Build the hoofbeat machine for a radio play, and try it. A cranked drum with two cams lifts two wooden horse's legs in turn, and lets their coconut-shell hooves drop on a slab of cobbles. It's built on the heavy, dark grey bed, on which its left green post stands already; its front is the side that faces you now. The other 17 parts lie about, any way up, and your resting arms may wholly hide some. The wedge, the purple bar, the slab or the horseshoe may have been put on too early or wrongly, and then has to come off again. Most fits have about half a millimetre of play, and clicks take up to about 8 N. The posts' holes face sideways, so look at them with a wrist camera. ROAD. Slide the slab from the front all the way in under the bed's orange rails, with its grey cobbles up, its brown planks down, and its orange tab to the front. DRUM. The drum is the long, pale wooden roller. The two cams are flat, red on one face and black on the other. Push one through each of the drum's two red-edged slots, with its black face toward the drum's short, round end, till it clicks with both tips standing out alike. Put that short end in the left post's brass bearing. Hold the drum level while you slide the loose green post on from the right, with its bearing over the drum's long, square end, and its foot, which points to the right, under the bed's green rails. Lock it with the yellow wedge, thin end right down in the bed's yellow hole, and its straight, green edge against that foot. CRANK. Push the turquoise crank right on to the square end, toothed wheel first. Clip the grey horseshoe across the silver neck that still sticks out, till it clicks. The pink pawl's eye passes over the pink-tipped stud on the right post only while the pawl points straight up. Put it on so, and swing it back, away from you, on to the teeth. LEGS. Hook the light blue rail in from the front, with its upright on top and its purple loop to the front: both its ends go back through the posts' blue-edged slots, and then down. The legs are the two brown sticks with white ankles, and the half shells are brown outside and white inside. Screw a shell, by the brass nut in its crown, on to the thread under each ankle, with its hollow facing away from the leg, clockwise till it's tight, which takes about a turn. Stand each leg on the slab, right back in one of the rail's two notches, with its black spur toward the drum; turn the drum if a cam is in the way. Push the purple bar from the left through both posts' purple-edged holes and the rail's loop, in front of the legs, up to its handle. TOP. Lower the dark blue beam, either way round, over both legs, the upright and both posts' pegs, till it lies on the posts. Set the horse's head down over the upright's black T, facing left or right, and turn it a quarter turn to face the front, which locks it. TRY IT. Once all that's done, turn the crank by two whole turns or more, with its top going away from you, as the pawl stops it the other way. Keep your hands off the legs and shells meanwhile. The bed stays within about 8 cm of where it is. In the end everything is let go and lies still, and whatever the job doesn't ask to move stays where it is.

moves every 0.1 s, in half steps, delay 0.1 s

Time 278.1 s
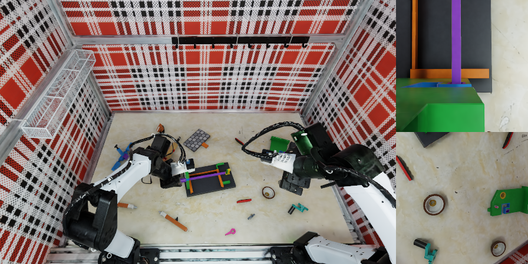C550 R568650337489589544535462586090 L480696349546589509520500402015

L501500498500502500485
L500500500500500500485
L500500500500500500485
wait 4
L491500499501500498490
L484500500
L483500497500500496490
L478502494
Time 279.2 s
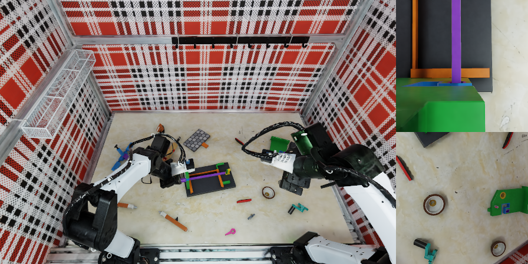C550 R568650337489589544535462586090 L480696349546589509519500402015

L474502494
L476502493
L475502492
L472500493
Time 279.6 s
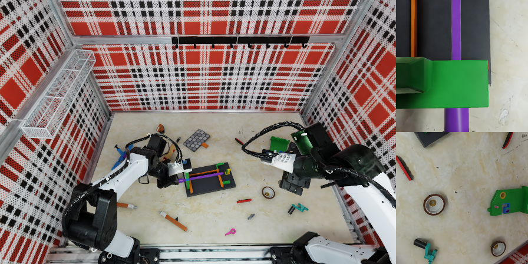C550 R568650337489589544535462586090 L477696348547588507519498402015

L470502492
L468502491
L468502491
L470502492
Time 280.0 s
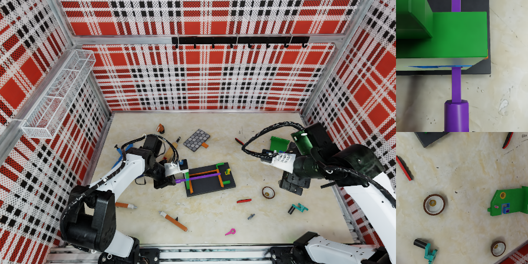C550 R568650337489589544535462586090 L474696348547588507519498402015

L476502493
L478502494
L476502493
L473502491
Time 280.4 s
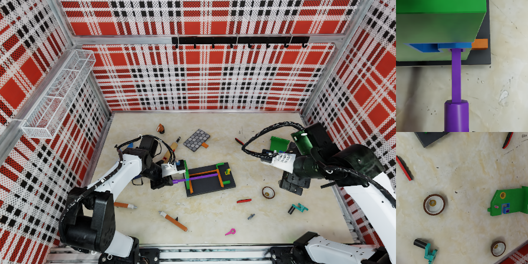C550 R568650337489589544535462586090 L471696347547588507518498402015

L476502493
L482502494
L489502496
L490502494
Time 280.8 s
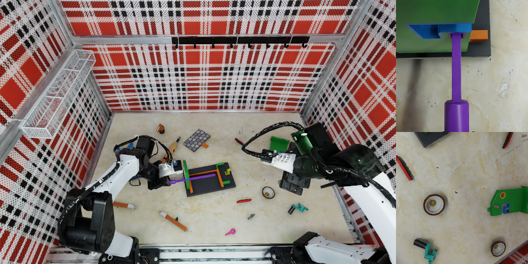C550 R568650337489589544535462586090 L469696347547588507518499402015

L491502495
L493502496
hold
hold
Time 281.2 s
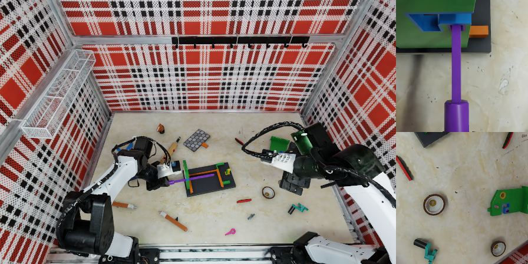C550 R568650337489589544535462586090 L468696346547588509519499402015

hold
hold
hold
L484500495
L467502492
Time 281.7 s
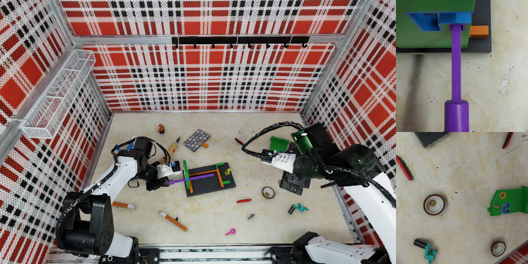C550 R568650337489589544535462586090 L468696346548588509519500402015

L453500489
L447500488
L444500488
L444500488
